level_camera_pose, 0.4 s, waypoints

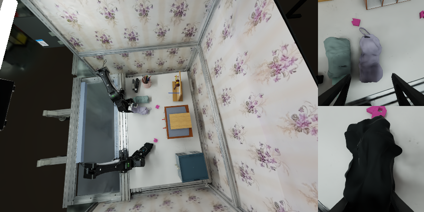R -165 1246 -108, 30 90 32, 74 0 -67, 49. L -253 1178 316, 57 82 -10, -16 -1 -99, 86. Camera 1279, 0 96 27, 100 0 0
R459811223530590532574500433049 L437794329557582490484499401086

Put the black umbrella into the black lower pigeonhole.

R461801231534590529564500423030 L437794329557582491484500401087
